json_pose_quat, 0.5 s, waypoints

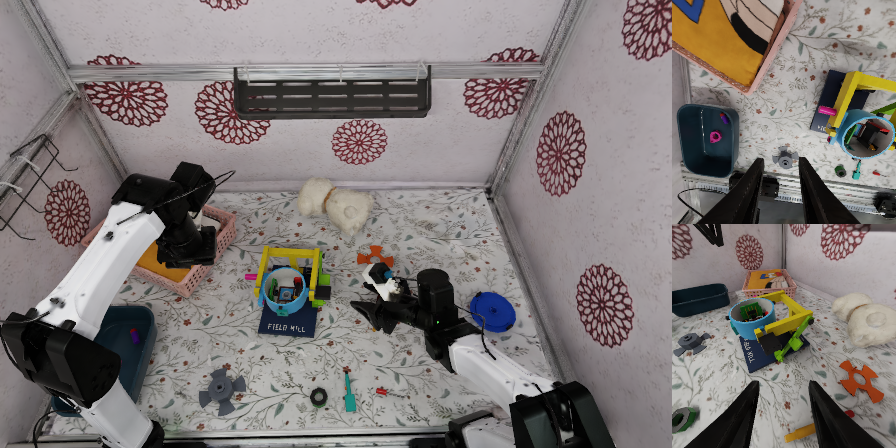R 288 -119 155, 53 76 -38, 83 -56 1, 50. L 322 223 246, 20 6 -98, 13 -99 -4, 35. Camera -136 -55 900, 65 -1 -76, -2 -100 0
{"right": {"position": [0.288, -0.119, 0.155], "rotation": [0.258, -0.732, -0.389, -0.496], "gripper": 0.050}, "left": {"position": [0.322, 0.223, 0.246], "rotation": [0.024, -0.993, -0.062, -0.100], "gripper": 0.035}}

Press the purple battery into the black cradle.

{"right": {"position": [0.289, -0.119, 0.156]}, "left": {"position": [0.276, 0.390, 0.185], "rotation": [0.012, -0.976, -0.212, -0.049], "gripper": 0.036}}
